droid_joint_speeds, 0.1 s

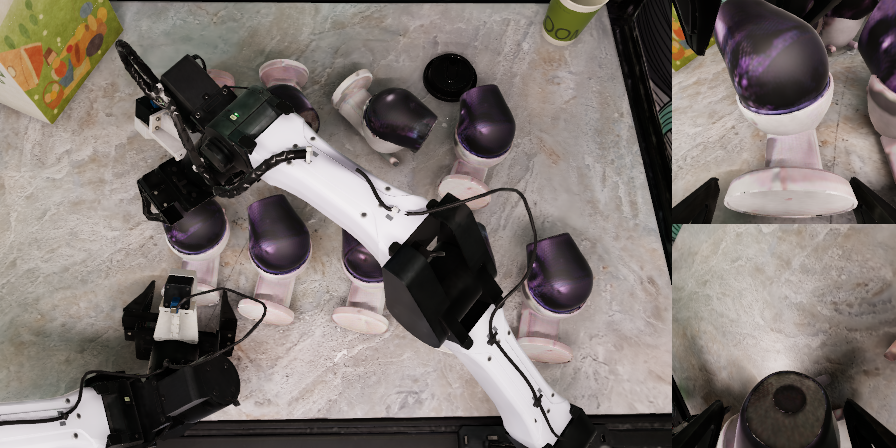R joints 48 140 130 -54 -24 10, 327 169 98, -4 56 -83, 70 -58 -42, 90. L joints -69 76 9 15 -58 -38, 206 157 43, 91 0 -41, -7 -99 -16, 94. Camera -1 -21 828, 37 -3 -93, -1 -100 2

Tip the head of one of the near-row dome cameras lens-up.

[-0.01, 0.00, 0.00, -0.01, 0.00, -0.01, 0.05, -0.01, 0.02, 0.00, 0.01, 0.00, -0.01, 0.00]
